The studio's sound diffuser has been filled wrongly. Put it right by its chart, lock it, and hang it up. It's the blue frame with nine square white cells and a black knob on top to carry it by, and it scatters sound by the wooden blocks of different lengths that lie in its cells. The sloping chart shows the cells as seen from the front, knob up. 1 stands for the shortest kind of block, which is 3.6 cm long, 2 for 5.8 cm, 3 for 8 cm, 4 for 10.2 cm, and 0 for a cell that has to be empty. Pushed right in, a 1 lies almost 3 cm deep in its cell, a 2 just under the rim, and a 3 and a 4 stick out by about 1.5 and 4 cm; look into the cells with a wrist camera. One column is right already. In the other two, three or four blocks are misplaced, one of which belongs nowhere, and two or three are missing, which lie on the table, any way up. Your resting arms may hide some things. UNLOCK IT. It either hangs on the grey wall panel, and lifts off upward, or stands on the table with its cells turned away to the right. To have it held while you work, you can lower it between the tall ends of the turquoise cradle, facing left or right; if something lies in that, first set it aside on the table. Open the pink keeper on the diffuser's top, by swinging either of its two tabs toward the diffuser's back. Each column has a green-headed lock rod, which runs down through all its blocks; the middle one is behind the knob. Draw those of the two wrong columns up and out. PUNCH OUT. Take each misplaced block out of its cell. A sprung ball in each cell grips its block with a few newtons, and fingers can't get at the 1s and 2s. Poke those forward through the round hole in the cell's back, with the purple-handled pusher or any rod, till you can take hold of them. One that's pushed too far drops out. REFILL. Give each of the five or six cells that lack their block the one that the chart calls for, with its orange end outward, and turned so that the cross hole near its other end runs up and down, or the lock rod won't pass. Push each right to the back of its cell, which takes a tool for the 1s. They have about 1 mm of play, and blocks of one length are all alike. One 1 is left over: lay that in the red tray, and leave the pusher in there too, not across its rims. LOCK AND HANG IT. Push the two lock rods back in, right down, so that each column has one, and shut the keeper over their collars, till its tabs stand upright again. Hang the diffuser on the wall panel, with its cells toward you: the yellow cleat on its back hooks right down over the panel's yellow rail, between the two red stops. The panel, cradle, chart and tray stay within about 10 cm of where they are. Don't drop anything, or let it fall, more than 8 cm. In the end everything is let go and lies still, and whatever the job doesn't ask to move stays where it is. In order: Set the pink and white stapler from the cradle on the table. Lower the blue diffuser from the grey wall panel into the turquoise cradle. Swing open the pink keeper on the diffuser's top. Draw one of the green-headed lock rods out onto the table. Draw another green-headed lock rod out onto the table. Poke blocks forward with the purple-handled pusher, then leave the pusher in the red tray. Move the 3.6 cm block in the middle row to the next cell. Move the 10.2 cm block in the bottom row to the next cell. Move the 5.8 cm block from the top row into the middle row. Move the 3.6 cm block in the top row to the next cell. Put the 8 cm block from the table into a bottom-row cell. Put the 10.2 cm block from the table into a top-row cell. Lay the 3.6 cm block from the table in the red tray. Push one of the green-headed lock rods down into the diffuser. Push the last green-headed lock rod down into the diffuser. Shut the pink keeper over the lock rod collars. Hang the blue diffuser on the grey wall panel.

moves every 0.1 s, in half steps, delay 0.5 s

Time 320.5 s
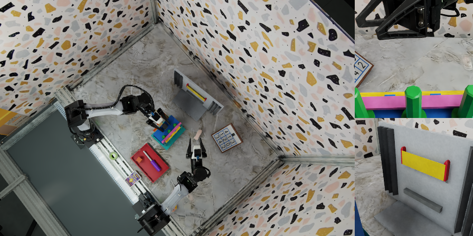C581 R523818275494512599600500506047 L489820289572521434432501426047

L500500500500502500460
L500500500500500500471
L500500500500500500479
L500500500500500500479
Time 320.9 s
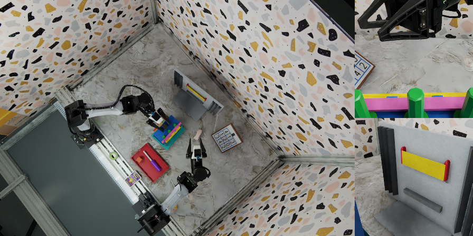C581 R523818275494512599600500506047 L489820289572521434433501426047

L499500502500500500479
hold
hold
hold
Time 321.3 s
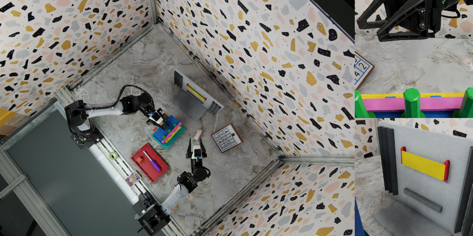C581 R523819275494512599600500506047 L489820289572520434432501426022

hold
L500490500502502497490
L501478498502502492490
L500464496502502488490
L500452496503504483490
L499442497502502485490
L499430497503502486490
L498420496502502488490
L495410497502504488490
L491396495501504489490
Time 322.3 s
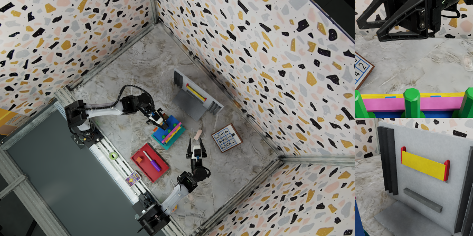C581 R523819275494512599600500506047 L489820289572521434432501426022

L488382493500504493490
L485372494501504491490
L483366493499504490490
L482376492501504487490
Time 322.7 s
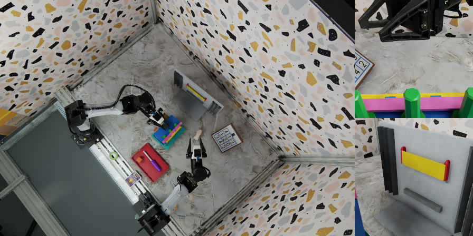C581 R523819275494512599600500506047 L490818289572523435433498426022

L479386493500504484490
L479400493501504482490
L480408491502504480490
L479414493502504480490
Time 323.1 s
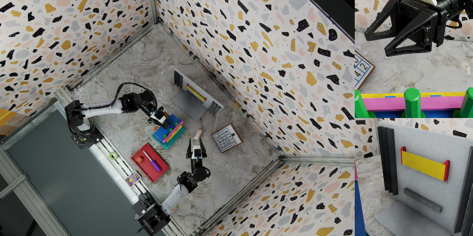C581 R523819275494512599600500506047 L491809289571526435433495426022

L479418493503504479490
L481420494501504478490
L481422494501504478490
L482422492501504478490
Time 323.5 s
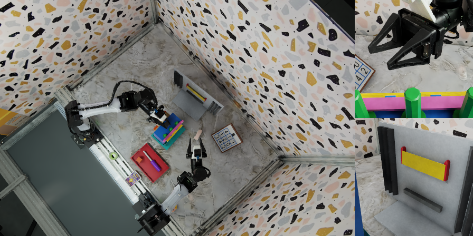C581 R523819275494512599600500506047 L491804289571527435434494425022

L482422492501504478490
L482424492501504478490
L483430493503504479490
L490448494504504481490
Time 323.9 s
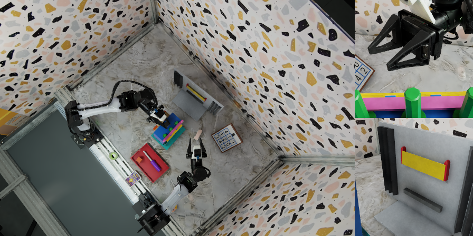C581 R523819275494512599600500506047 L491804289571527435434493425022

L498474499502504488490
L505500503
L509514505
L509516505
L508518502
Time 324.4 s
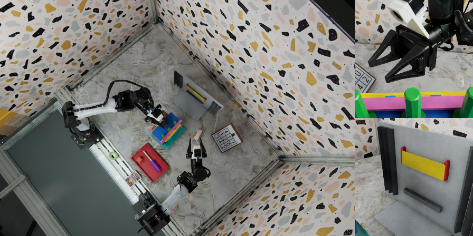C581 R523819275494512599600500506047 L488794288572522434433498426022

L508518502
L507518504
L507518504
L505518503
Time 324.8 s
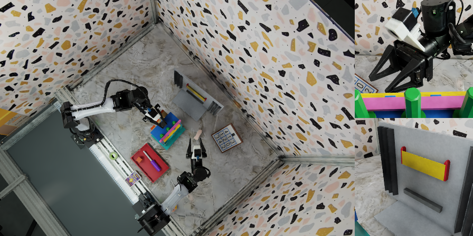C581 R523819275494512599600500506047 L488791288572520433432501427022

L503512502
L502508501
L500506500
L500506500
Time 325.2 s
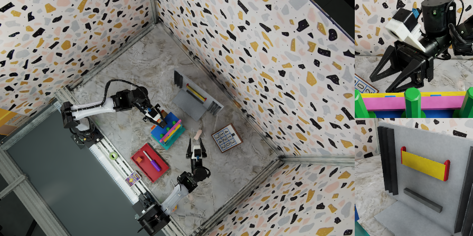C581 R523819275494512599600500506047 L488792288572520433432501427022

L509504512501488503490
L518502522501476503490
L532498544500452504490
L540490560497432505490
L544476576495410504490
L543458582497396501490
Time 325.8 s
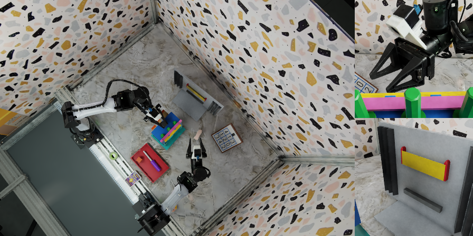C581 R523819275494512599600500506047 L489793288572520434432500426022

L538446586498390496490
L535440596500384493490
L533442604500380488490
L533446611501376487490
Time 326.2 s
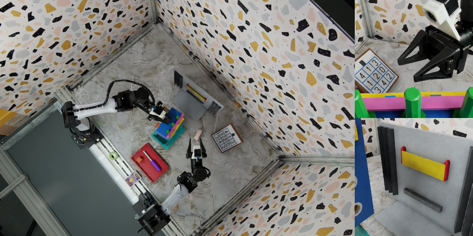C581 R523819275494512599600500506047 L495799297585527455454497411022

L537468609501380489490
L532498606500382493490
L524512595500394496490
L514510584502404497490
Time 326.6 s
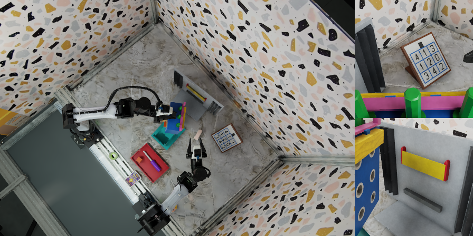C581 R523819275494512599600500506047 L501800306594534500500498400022

L510500570502420492490
L509502561503432490490
L506508554507450488490
L504510549508464486490
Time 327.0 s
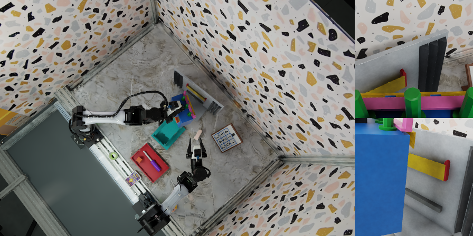C581 R523819275494512599600500506047 L510803317583534544547500412022

L498508540510474487490
L498502536508478486490
L494498538509480489490
L492498539509480492490
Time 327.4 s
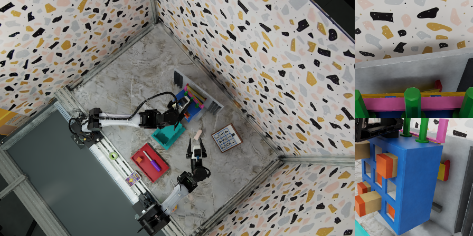C581 R523819275494512599600500506047 L516809325568534565569500428022

L491496536508480493490
L492494534508482493490
L492492530507482495490
L490488529507482495490
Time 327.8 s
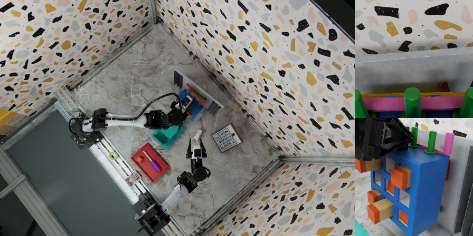C581 R523819275494512599600500506047 L518814327567532567571499430022

L488484525507484495490
L487478523508484493490
L485474522508484493490
L486476520508484493490
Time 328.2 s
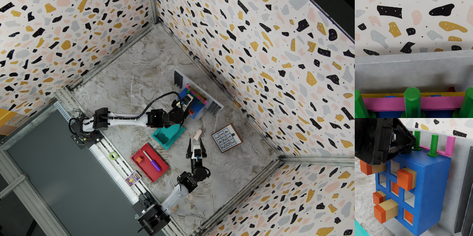C581 R523819275494512599600500506047 L519816329566531568572499431022

L485478522507484495490
L485480519507484495490
L487484515506486497490
L490486513504490498490
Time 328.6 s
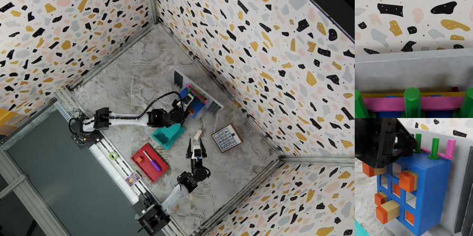C581 R523819275494512599600500506047 L520817330566531568572499431022

L493490508501494498490
L498492503
L500494500
L501494498
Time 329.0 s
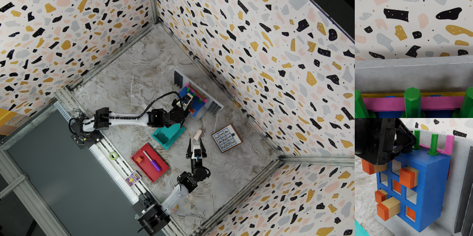C581 R523819275494512599600500506047 L519815331563529572575500434022

L502496497
L502498497
hold
L501504498
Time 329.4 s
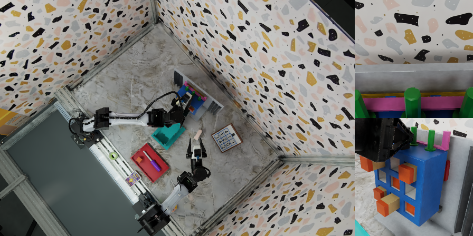C581 R523819275494512599600500506047 L518815333561527574577500437022

L499506497
L501506498
L501504498
hold
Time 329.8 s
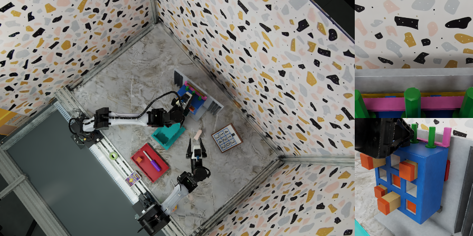C581 R523819275494512599600500506047 L518813333561527574577499437022

hold
L504504498
L504506498
L504512498501502498490
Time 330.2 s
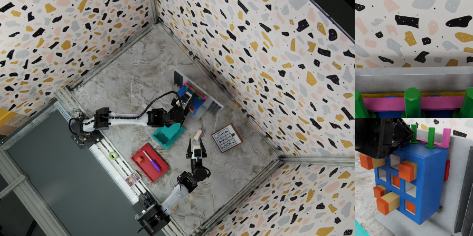C581 R523819275494512599600500506047 L518814333561527574577500437022

L504518498
L504522498
L503532499
L503538499
L503538499
L503532499
L503530502
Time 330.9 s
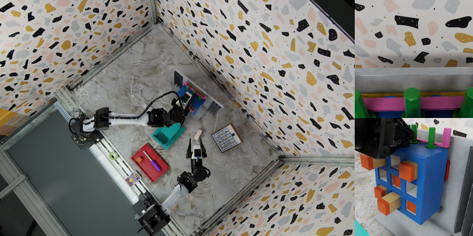C581 R523819275494512599600500506047 L518814333561527574577499437022

L503532502
L503530502
L501532503
L501532503
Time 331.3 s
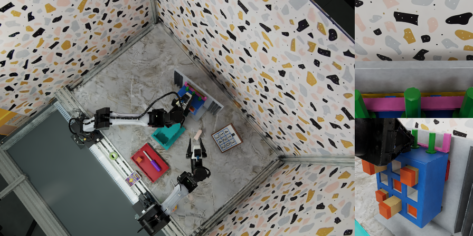C581 R523819275494512599600500506047 L518817333561527574577499437022

L501528503
L501524503
L501522503
L498520503
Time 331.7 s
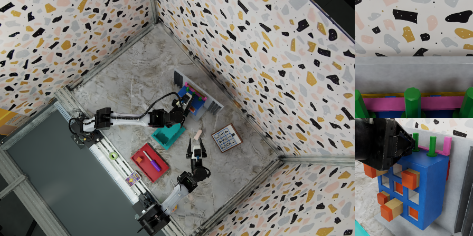C581 R523819275494512599600500506047 L519818333561526574577498437022

L498520503
L498518503
L498514499500502507490
L499510497500502507490
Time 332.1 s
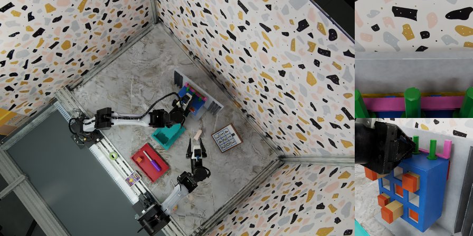C581 R523819275494512599600500506047 L519819333562526574577498437022

L499508495
L499508495
L499508497499500502490
L501508498
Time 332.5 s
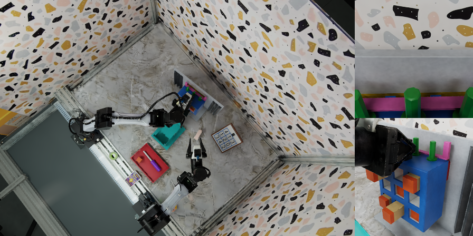C581 R523819275494512599600500506047 L519821334562526574577498437022

L501512498
L502514501
L503514499500500500527
L503514499500500500527
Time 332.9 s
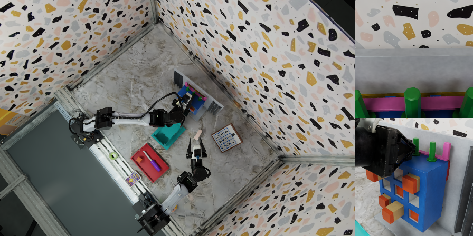C581 R523819275494512599600500506047 L519821334562526574577498436022

L500514500500500500523
L496526500499500509500
L494534499499500513500
L493536500499500513500
L485532489500498512500
L479524481499498509500
L460506457502498504500
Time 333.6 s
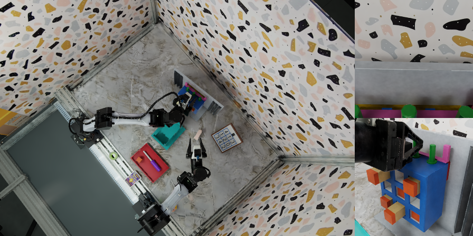C581 R523819275494512599600500506047 L520818334563522574577494436047

L445482431504498498500
L434466414504500493500
L434462409505500491500
L444462429504498489500
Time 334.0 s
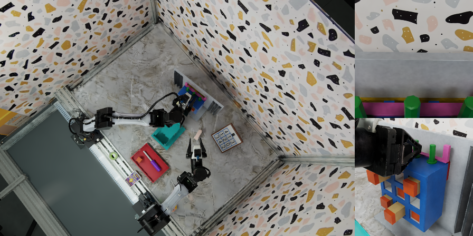C581 R523819275494512599600500506047 L518823334561525575578498437047

L452464447502496488500
L464466466500496488500
L473470478499496490500
L480472486499496490500
